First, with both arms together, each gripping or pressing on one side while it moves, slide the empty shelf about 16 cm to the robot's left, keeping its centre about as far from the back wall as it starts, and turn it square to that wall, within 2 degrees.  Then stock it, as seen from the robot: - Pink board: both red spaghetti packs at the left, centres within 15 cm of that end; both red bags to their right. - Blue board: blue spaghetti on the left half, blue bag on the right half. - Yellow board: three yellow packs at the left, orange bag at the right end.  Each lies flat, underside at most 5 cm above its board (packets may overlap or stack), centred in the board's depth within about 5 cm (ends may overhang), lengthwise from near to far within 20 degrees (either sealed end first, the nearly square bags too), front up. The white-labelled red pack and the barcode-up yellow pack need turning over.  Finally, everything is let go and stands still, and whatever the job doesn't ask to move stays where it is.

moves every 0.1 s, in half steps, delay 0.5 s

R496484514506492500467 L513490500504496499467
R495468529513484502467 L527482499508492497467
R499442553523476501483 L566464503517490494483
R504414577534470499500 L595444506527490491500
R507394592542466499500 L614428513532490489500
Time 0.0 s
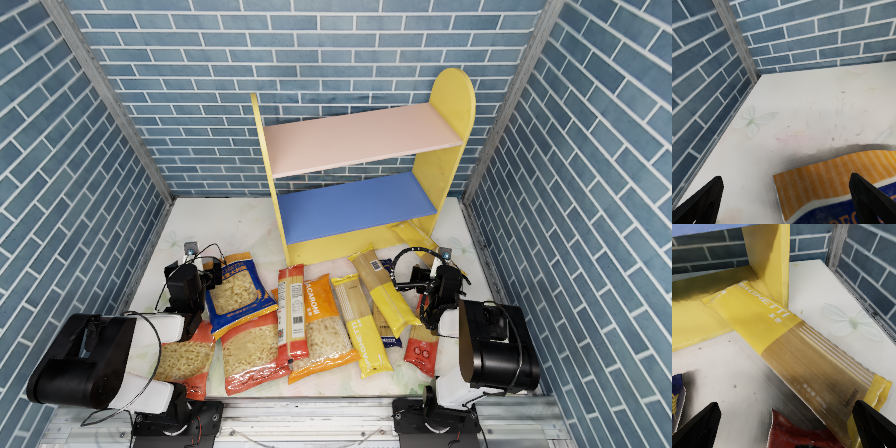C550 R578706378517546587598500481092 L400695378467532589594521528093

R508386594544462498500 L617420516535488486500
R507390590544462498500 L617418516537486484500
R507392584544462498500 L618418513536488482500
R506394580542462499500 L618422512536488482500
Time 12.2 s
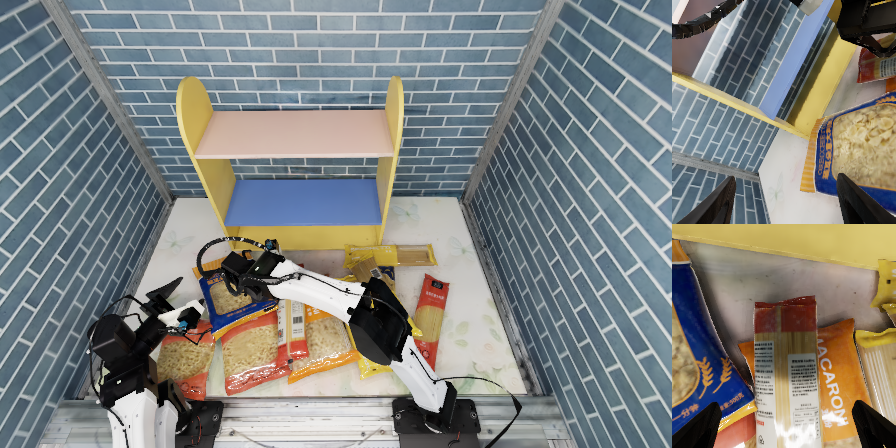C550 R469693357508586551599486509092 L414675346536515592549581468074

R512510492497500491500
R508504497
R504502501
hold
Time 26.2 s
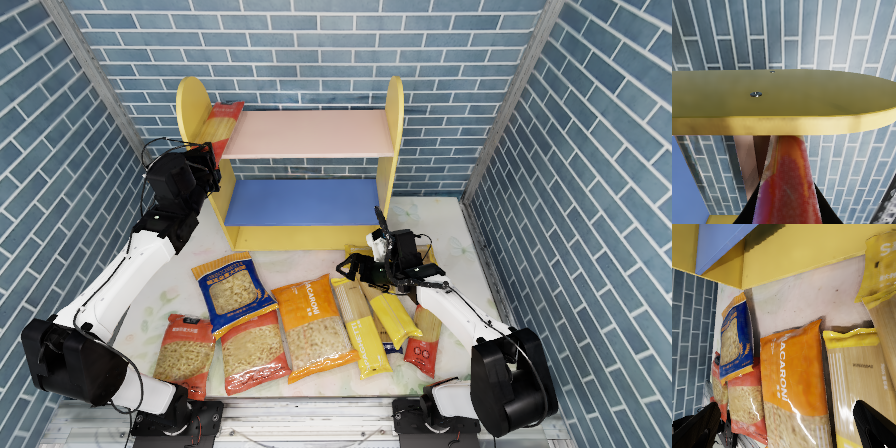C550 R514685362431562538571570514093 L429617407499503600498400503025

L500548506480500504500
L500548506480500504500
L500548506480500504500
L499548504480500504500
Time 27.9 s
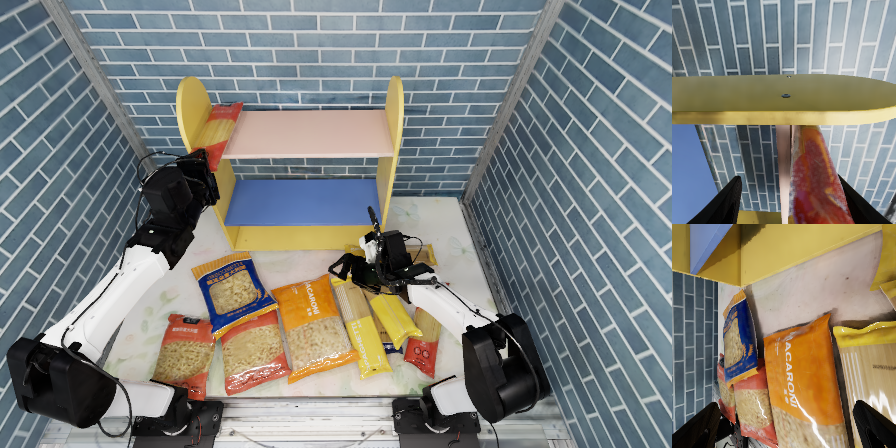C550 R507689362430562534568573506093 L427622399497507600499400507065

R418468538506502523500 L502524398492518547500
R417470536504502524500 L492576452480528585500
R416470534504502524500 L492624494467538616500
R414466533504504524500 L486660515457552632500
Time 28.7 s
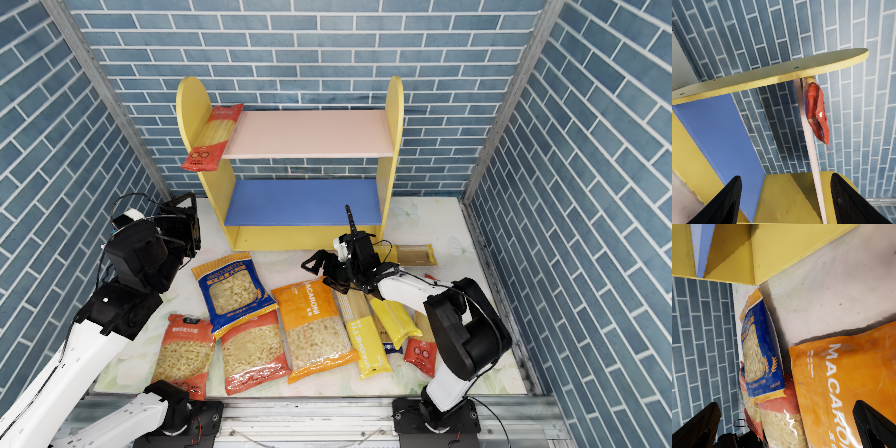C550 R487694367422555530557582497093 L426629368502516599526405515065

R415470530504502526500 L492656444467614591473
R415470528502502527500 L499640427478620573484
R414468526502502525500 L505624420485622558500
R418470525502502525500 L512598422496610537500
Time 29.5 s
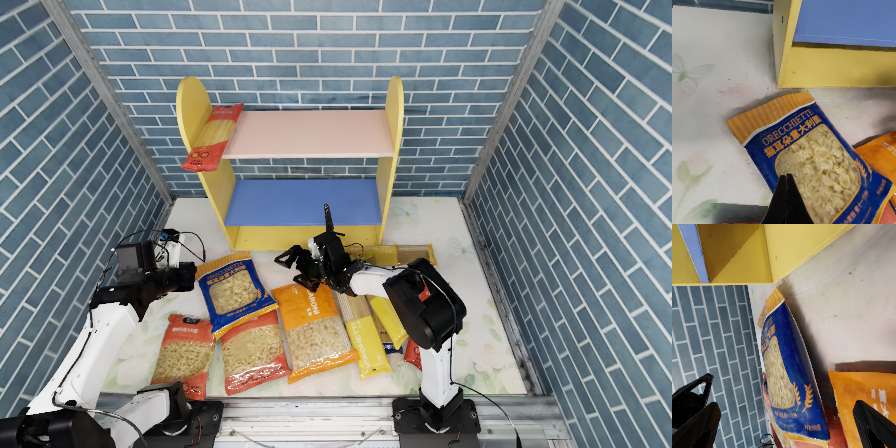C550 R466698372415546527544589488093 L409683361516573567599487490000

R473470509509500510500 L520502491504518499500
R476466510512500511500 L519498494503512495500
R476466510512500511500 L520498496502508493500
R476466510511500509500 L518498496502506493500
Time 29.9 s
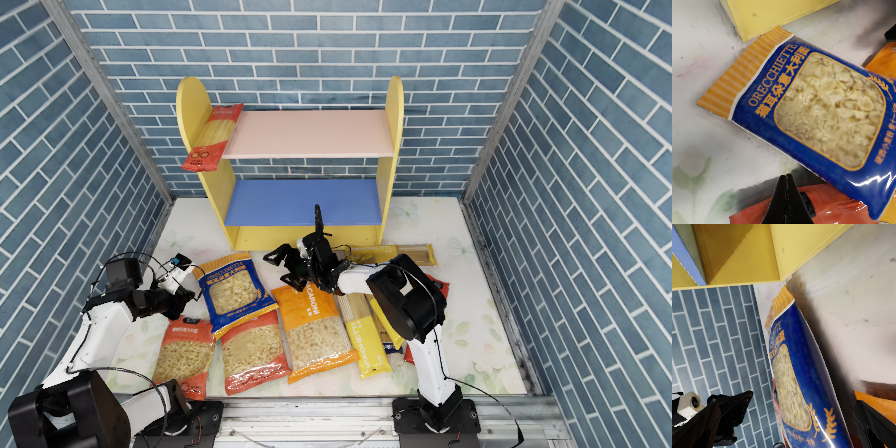C550 R457700374413542526539591484093 L406696351530579553589497454000

R477468508511500509500 L518496496502506493500
R481474506509500508500 L516496497502506493500
R489484504506500504500 L512498498503504495500
R495494504 L508498499
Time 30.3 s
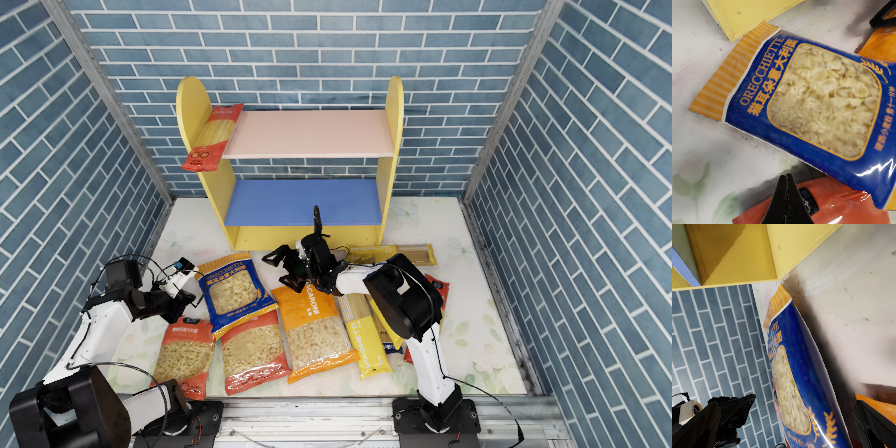C550 R457701374413542526539591483093 L406697350532580551585500447000

L506498498
L501496502
L499496503
hold
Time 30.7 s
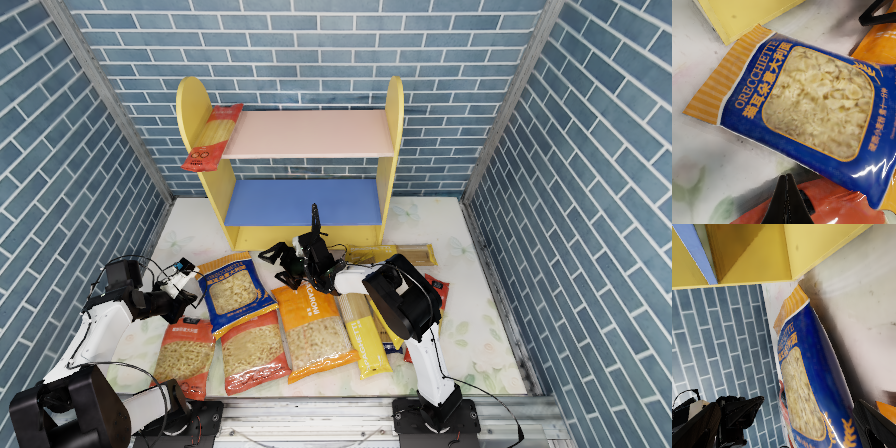C550 R454697375411538527536593487093 L408697350535579551584498446000

hold
R485498494503480501500 L502502506509518501500
R471496489504460505500 L506508511518538503500
R458520495503438503500 L504538518519558500500
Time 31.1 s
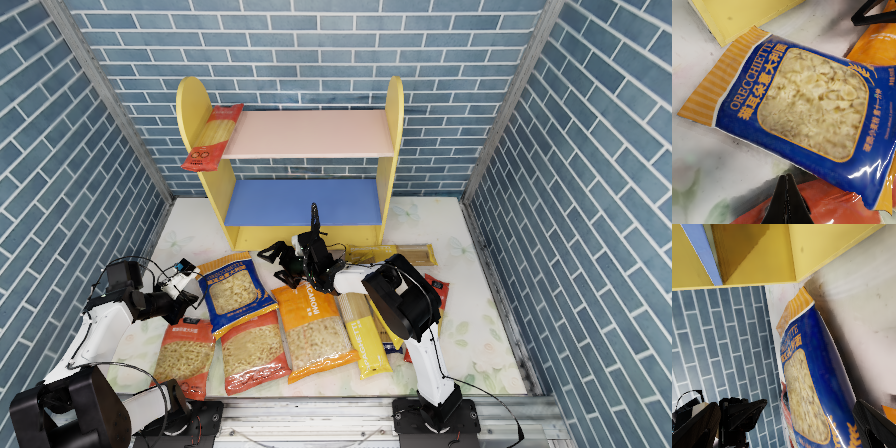C550 R454697376411537528535593487093 L408697350536578551584497445000

R454550494501424502500 L497564524520572498500
R473580507496440495500 L496570527516560497500
R494596508492458490500 L497562528515546499500
R500500500500500500500 L500500500500500500500
R500500500500500500500 L500500500500500500500
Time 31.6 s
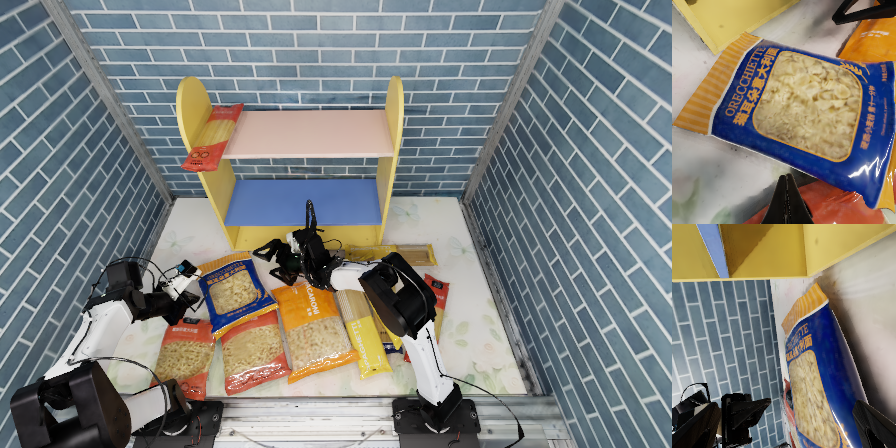C550 R449695376408534520533594493093 L409699350542577549578498437000

R515490487496506499500 L499494498
R509484495 L502512493493500498500
R507482496 L502512493492500496500
R506482494 L503510495495500497500
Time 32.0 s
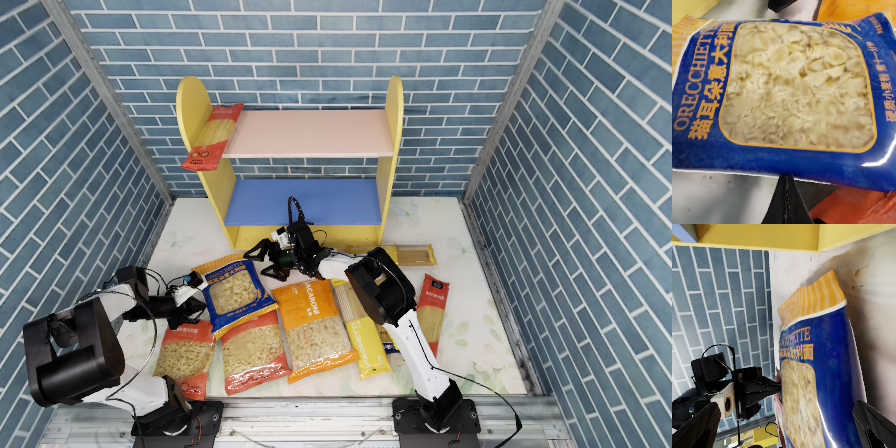C550 R441702379406533502533594502093 L410711351556574537559495420000

R506480494 L503510495495500497500
R506480494 L503510495495500497500
R506482494 L503508495495500497500
R505480496 L501506496
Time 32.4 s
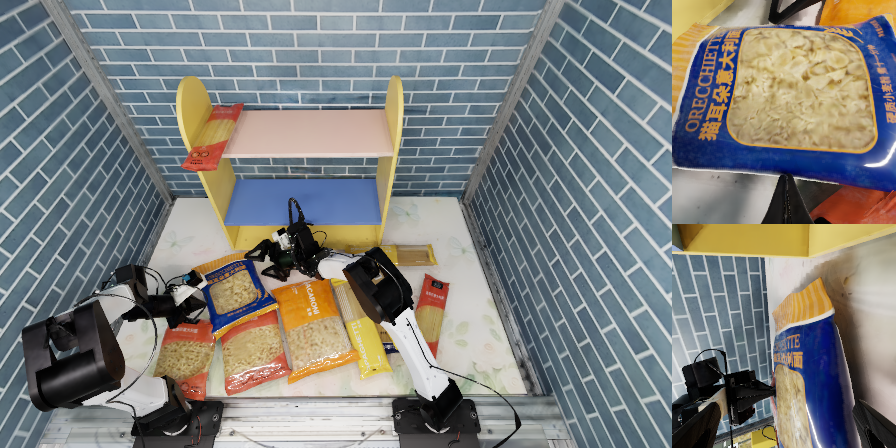C550 R442704380406534503534594500092 L410710352555574539560498420000

R504480499 L501502496
R502488499
hold
R502506499
R502504499
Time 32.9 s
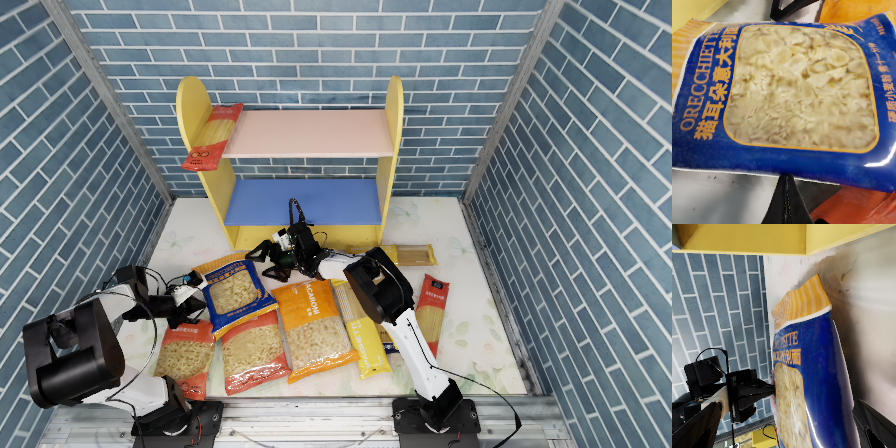C550 R443704379406534503534594499092 L410711352555574538560496420000

hold
hold
hold
hold
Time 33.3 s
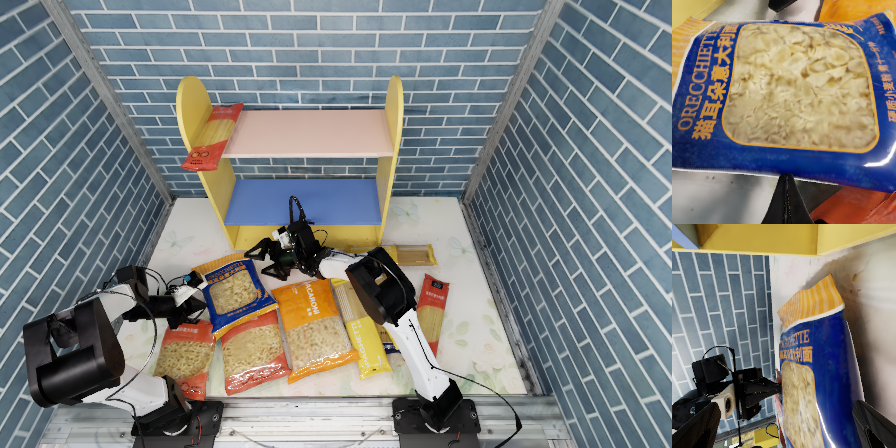C550 R443701379406533504533594500092 L410711351555574538560496420000

hold
R502506499
R503510501
R503518503499498496500
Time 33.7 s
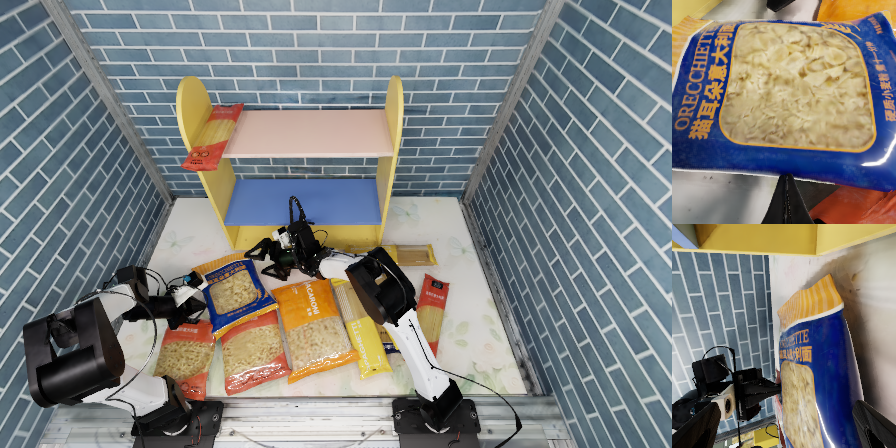C550 R443701379406533504533594500092 L410711351556574537560495420000

R504524505
R503526503497496497500
R504528505497496497500
R507534508496496495500
R508540510494496496500
R506540513494496496500
R504540513494498496500
R504544513494498496500
R505544509494498496500
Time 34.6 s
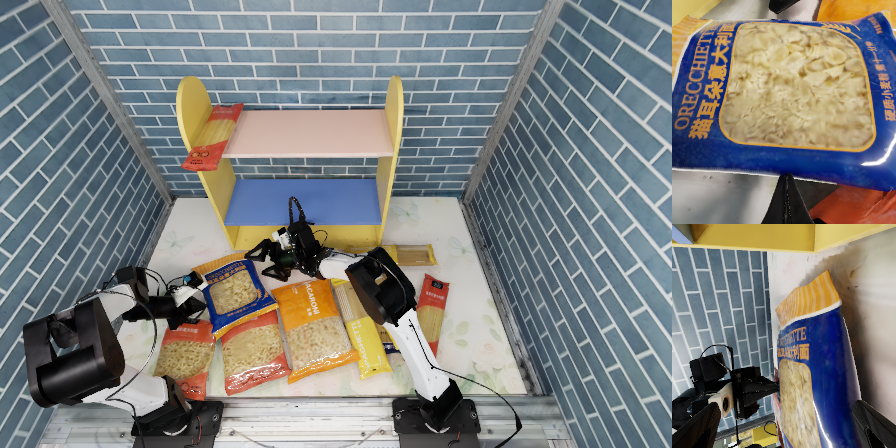C550 R443702379406534502534594500092 L410711351556574537560495420000

R503540509494498496500
R503538509496498495500
R503536509496498495500
R503536509
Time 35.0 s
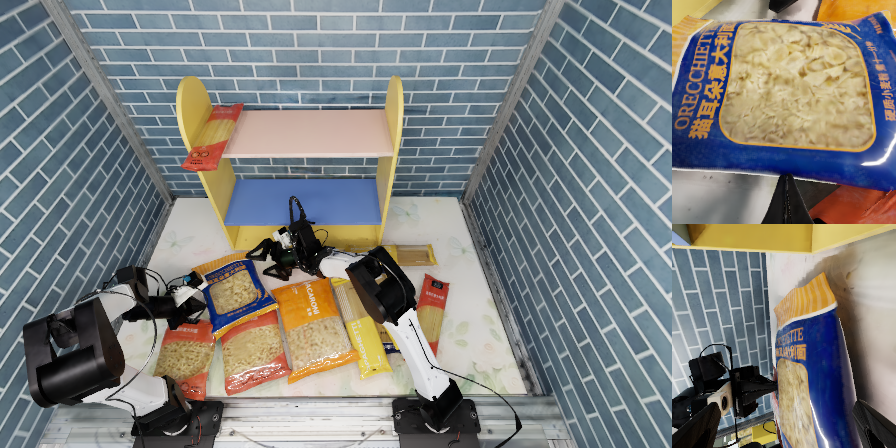C550 R444702379406534501534594500092 L410711351556574537560495420000

R503536509494500496500
R504532507495500497500
R503522503
R500506500
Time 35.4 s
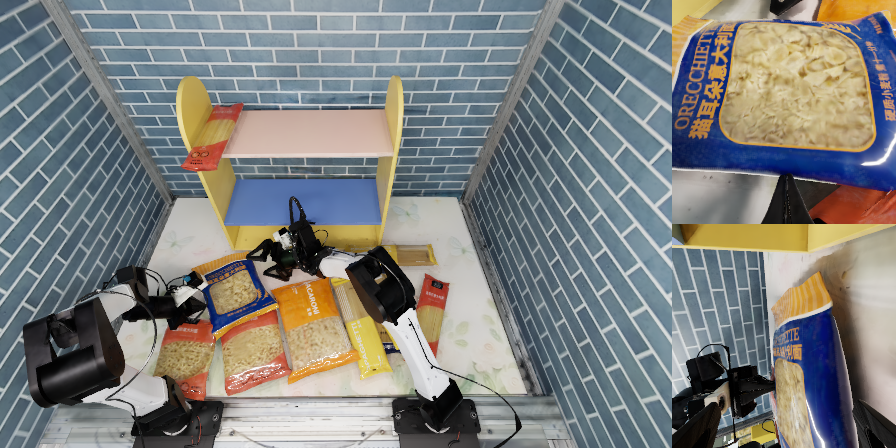C550 R444703379406535501535594500092 L410711351556574537560495420000

R498494501
R496492501
R496492501
R498496501
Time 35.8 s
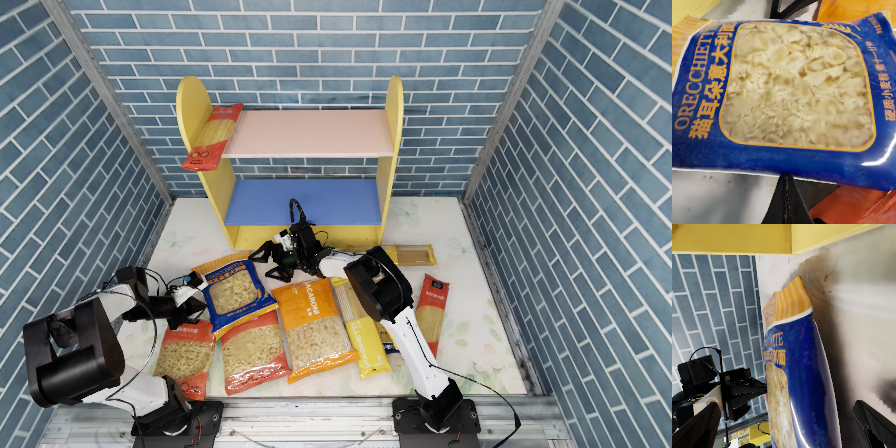C550 R444708380407537500537593498092 L410711351556574537560495420000

hold
hold
R498500501 L499504504503502501500
R499502503 L501506508
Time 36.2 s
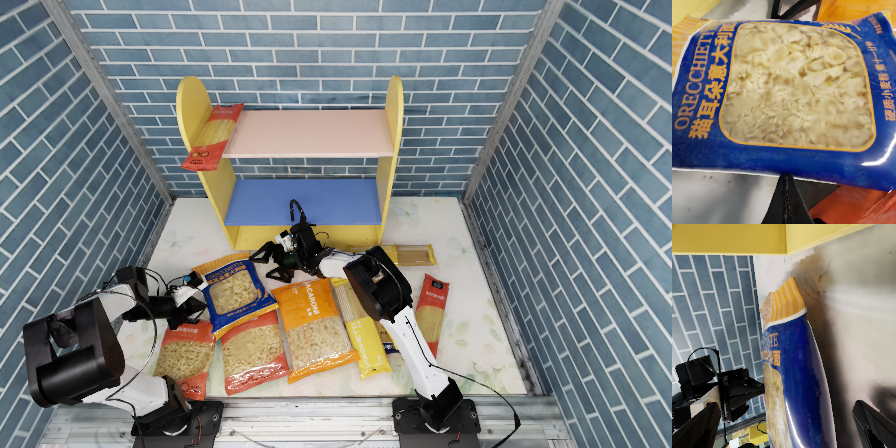C550 R444708380407536500536593498092 L410711351556574537560495420000

R497510503 L502514512504506501500
R494518506 L503522516507508502500
R494526506 L506526517506510500500
R493530504500498500500 L506526517506510500500
R484520490500492500500 L509522514506508498500
R477512480500486500500 L510516511504506499500
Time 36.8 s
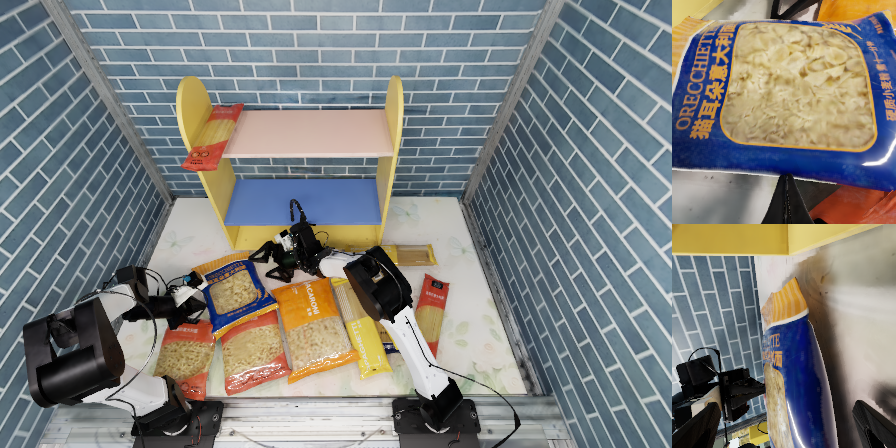C550 R444708380407536500536593498092 L410711351556574537560496420000

R470512468499482498500 L511510509504506499500
R470512459497480497500 L513506508
R467512450497478497500 L518508511
R465514446497476497500 L523508513
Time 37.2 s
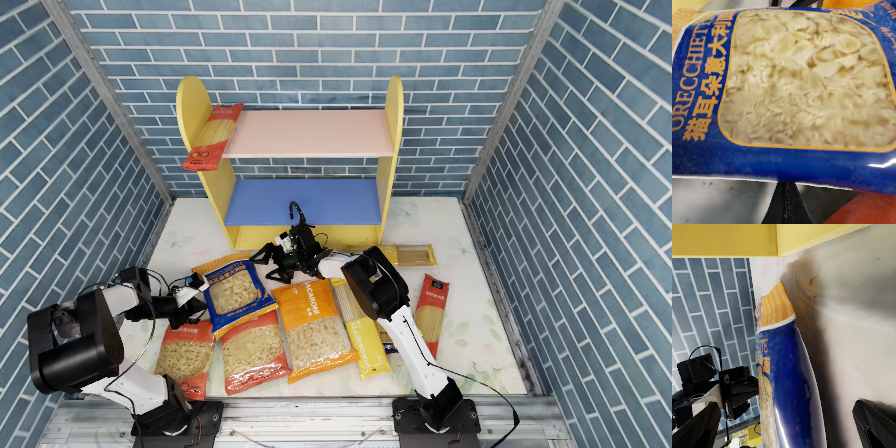C550 R444711381407536499536593498092 L409715353556574537558496419000

R466516448496476495500 L526508515
R468516449496478495500 L527508516
R468512447496478495500 L525508517
R463510440495476497500 L527508518
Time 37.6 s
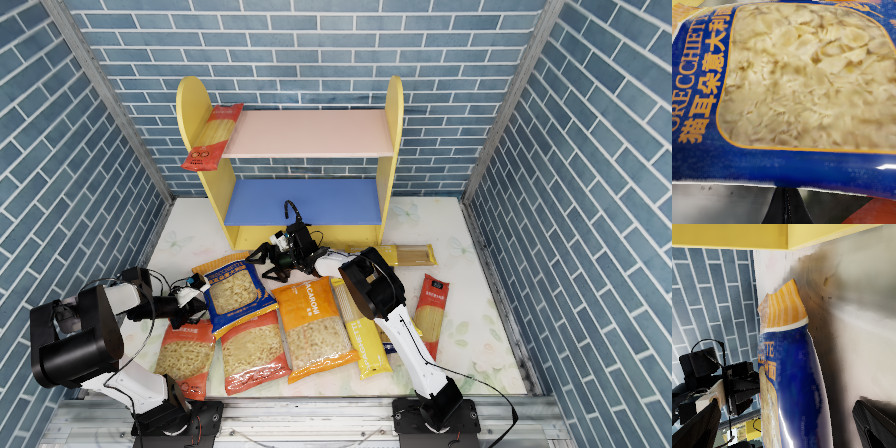C550 R440711380407535494535594502092 L409716354556574537557497418000

R456508430495472497500 L530508520
R450508418494468500500 L530506522
R446510406494466500500 L530502522505502496500
R442510395492464501500 L528498522507504496500
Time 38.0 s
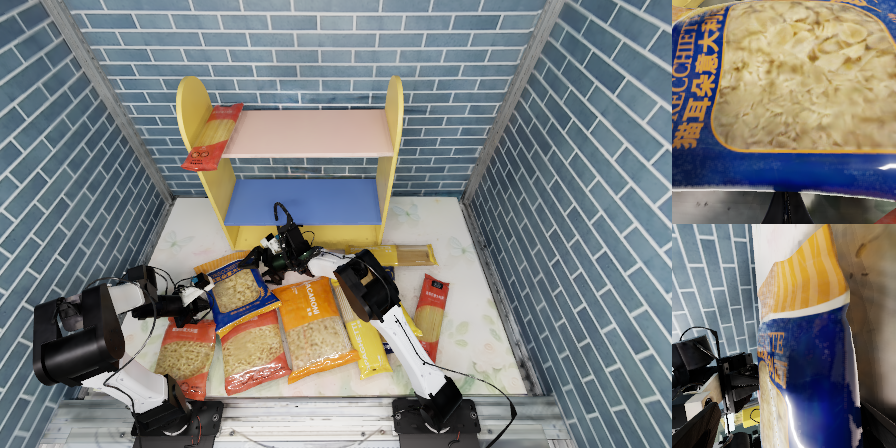C550 R436711377408536487535593505092 L411717355557574536556497417000

R443512392489464499500 L526494521509506495500
R444514388487466500500 L524492522511506494500
R448516389485468501500 L524490522511506494500
R452516387485470501500 L524490522511508494500
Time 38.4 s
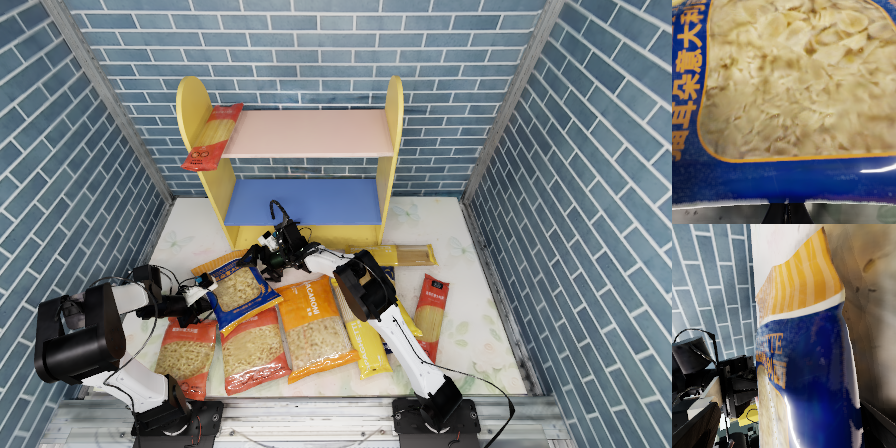C550 R435711379409538485537593508092 L413719355555576535557496418000

R452518387485470501460 L522490522511508494500
R452522387485470501460 L522490522511508494500
R450510386484468503460 L523488524513508494500
R446492381485466507460 L525488525513508494500
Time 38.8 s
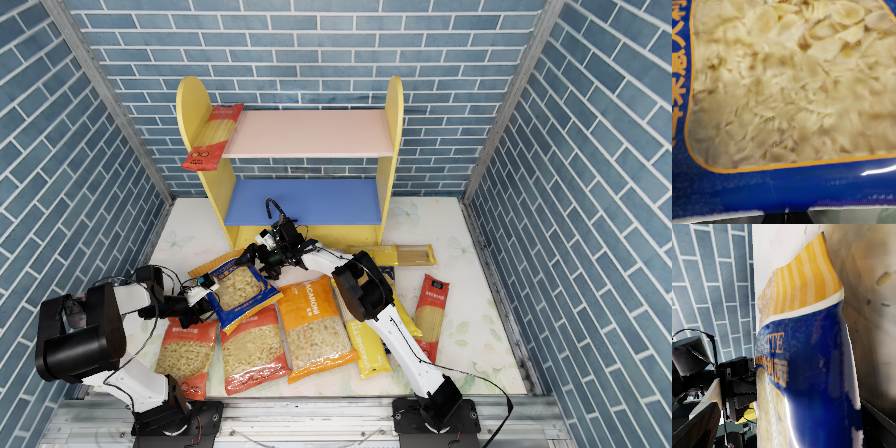C550 R433711379409538483537592511092 L413720354555577534558494419000

R446492381485466507460 L525486525513508494500
R445492384486466509460 L525484525515508493500
R446494383486466509460 L525484525514508491500
R446498383485466507460 L527484523514510491500
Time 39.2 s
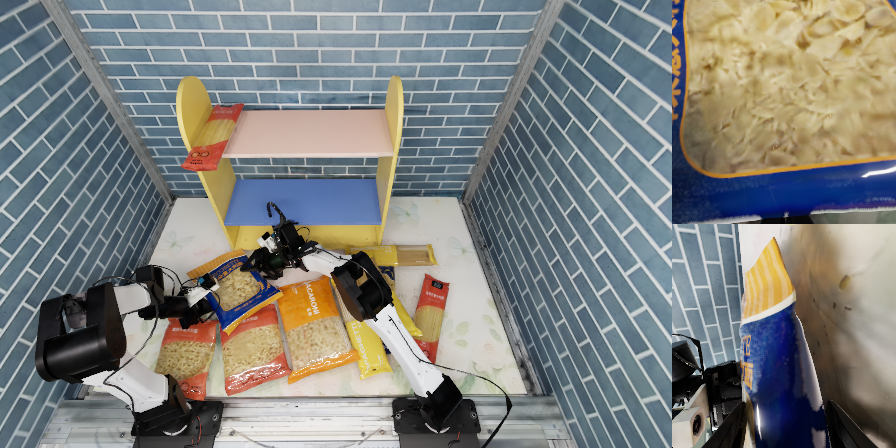C550 R434716380410541485540591511052 L413720354554577533559494419000

R456496386484466508490 L518480515514510491500
R465494389484466508490 L511476507513510489500
R479490398484466508490 L499466496511510490500
R493486408483466506490 L485456488509510489500
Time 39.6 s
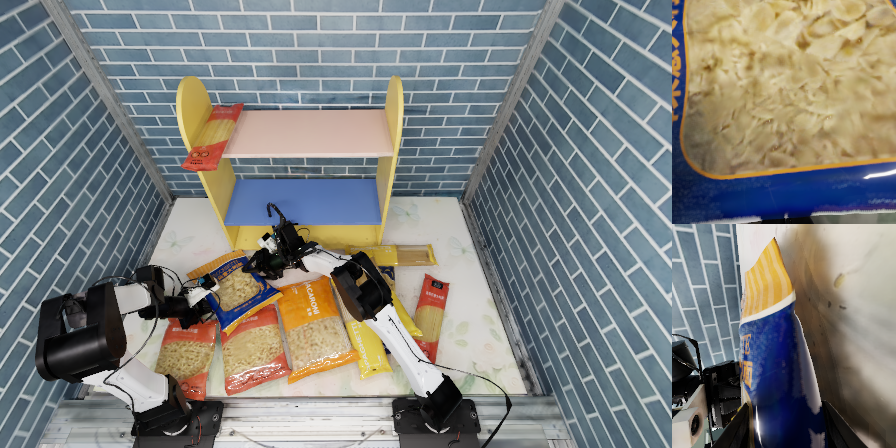C550 R434717380410541484540591511045 L413721354553578533559494419000

R499472416482468504490 L481426487506508492500
R508460428484474503490 L477398495506506494500
R505440425485480501490 L485364494504506499500
R501420415487484500490 L492346490500506500500
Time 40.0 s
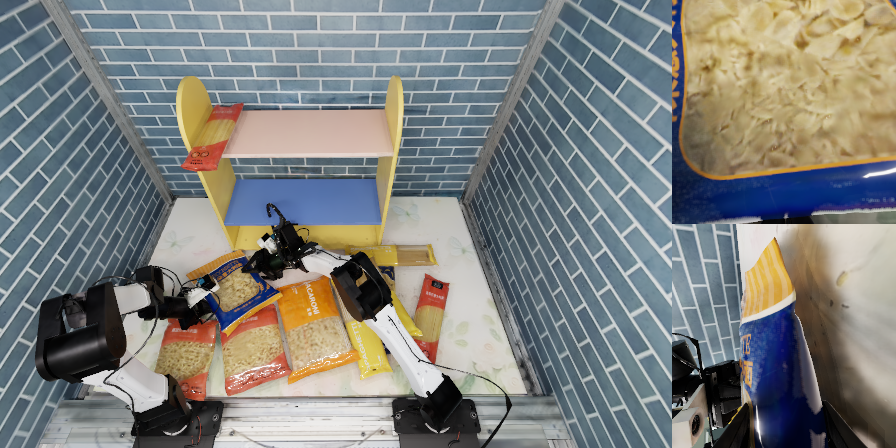C550 R434717379410541484540591511045 L413721353554578532558494419000

R500400403488484502490 L496346482496504501500
R492382399491486505490 L498358475492502503500
R486374414497486509490 L500402475490502501500
R484368434501486515490 L502438480492502503500
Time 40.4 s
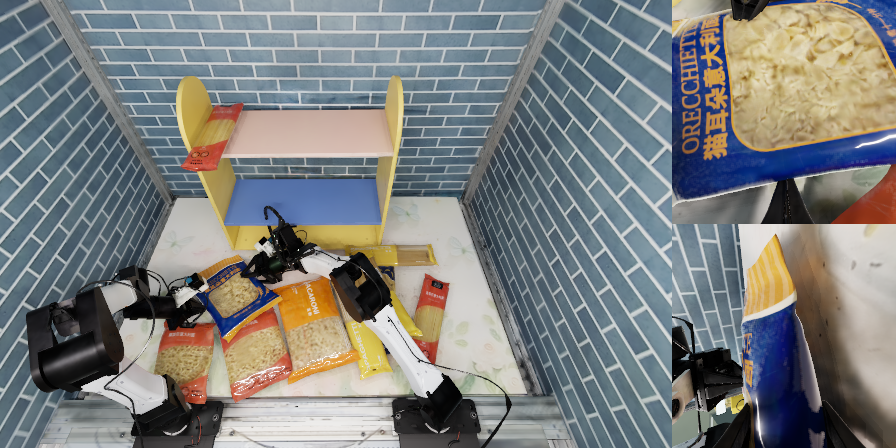C550 R434716375411539477538592511044 L408712351556576533557494418000

R485374454502488518490 L502474480492500501500
R488384464502488518490 L499488485494500502500
R487390466502488518490 L496490493
R487392466501488521490 L495490497
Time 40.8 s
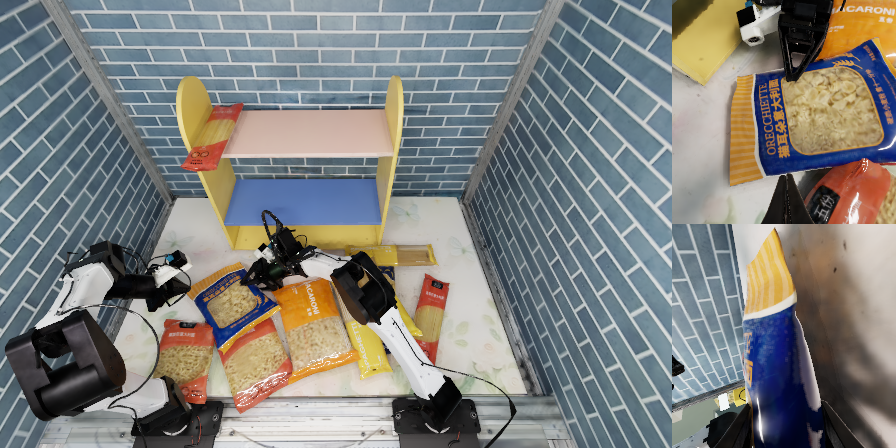C550 R436714366414543473543590507042 L405688354554576536556500417000

R486392469502488520490 L496490499500500506500
R486392469502488520490 L494490500500500506500
R486394471502488520490 L494490500502500506500
R487406473502488520490 L496494499
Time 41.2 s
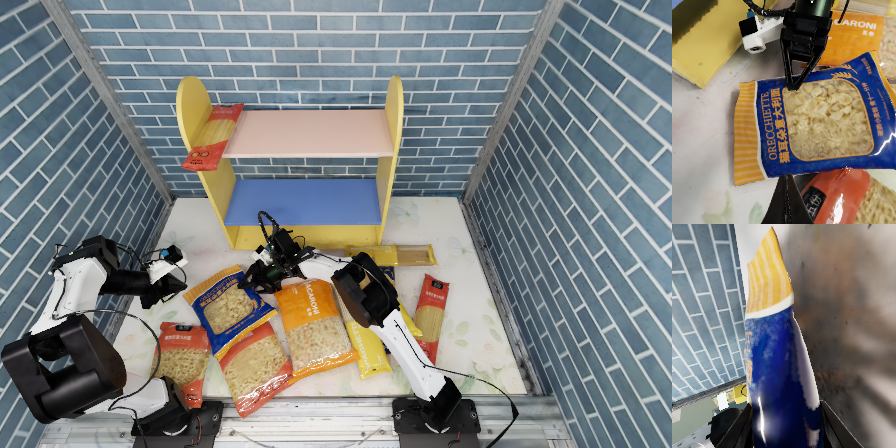C550 R436711363415544472544590507041 L406683351555576533556496417000

R490424476499490517490
R494448483498490513490
R501482497501494508490
R507512515
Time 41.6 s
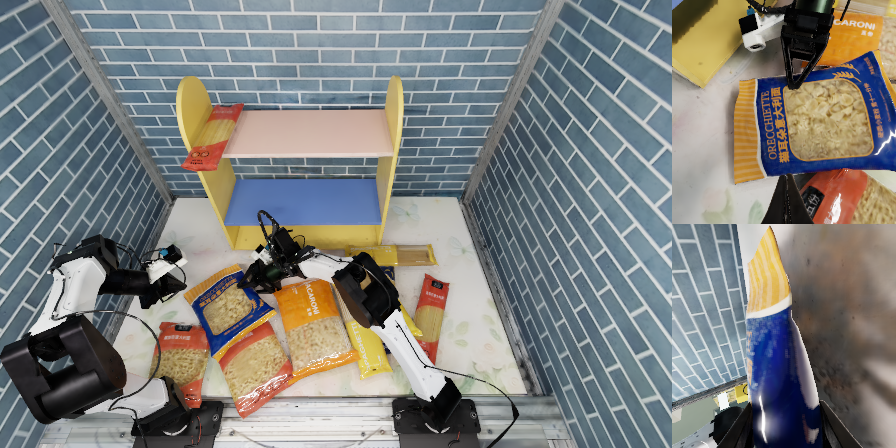C550 R436709362414544472543590508040 L405682351555577533556497417000

R505524522503506497490
R505524522503506495490
R504524520503506495490
R504524518503506495490
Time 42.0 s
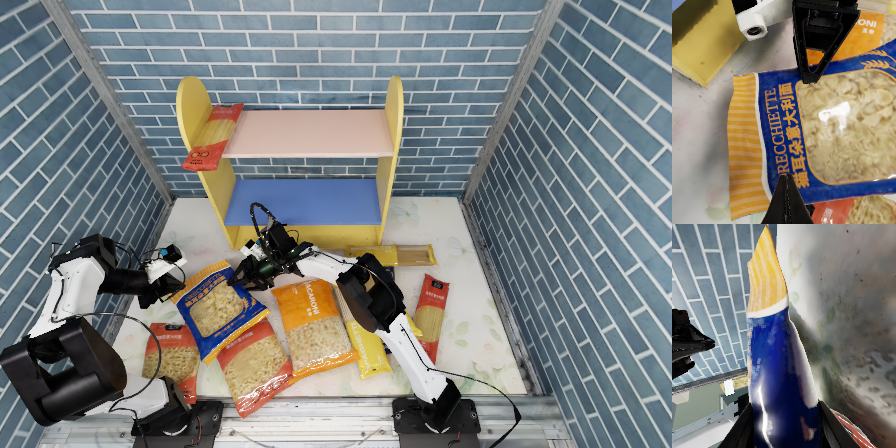C550 R433696357413536466535593510040 L405682351554578534556498417000

R503524514501506496490
R499524509501504496490
R497522505
R499520503
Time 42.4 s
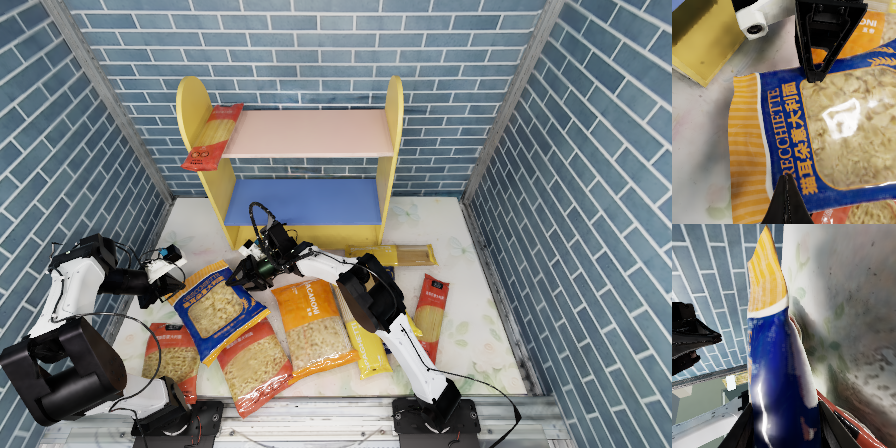C550 R433695356413535465533594510040 L405682351553578534555498417000

R499514503
R498504501
hold
R499494498
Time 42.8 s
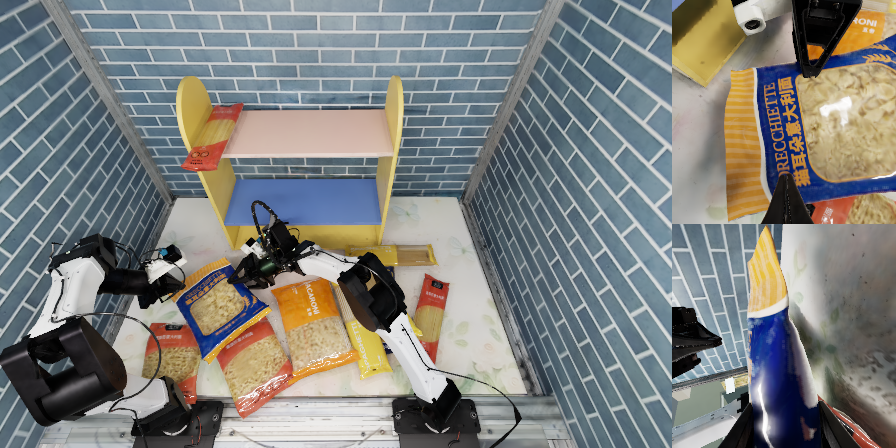C550 R434695358412535467534594510040 L405682351553578534556498417000

R499496498
R506500498498504501490
R515506499498508501490 L501500502498498501500
R534504495496518499490 L502502506496492499540
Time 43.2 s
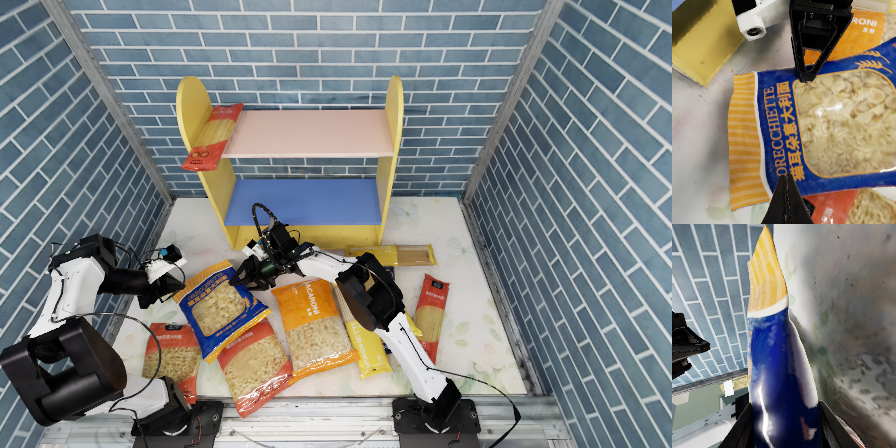C550 R434698358413537468536593510040 L405682351553578534556498417000

R551490496496526499490 L506502511493484498540
R568458494499536503490 L512500517488472496540
R572426495505540509490 L518500522485464494540
R581416496508544510490 L527498523485458492540
R582414505508548512490 L528502522484454489527
